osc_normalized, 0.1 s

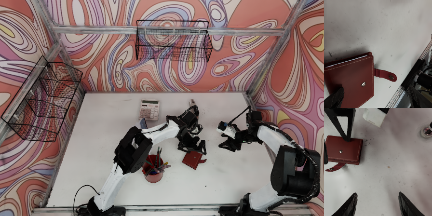R 317 -261 98, 25 55 -80, 91 -41 0, 60. L 276 -131 58, -25 -57 -78, -39 -68 62, 93. Camera -115 59 891, 63 -2 -77, -1 -100 1

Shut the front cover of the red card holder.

[0.000, 0.000, 0.000, 0.000, 0.000, 0.000, -0.28, 0.003, 0.005, -0.001, 0.004, 0.004, 0.004, -1.00]
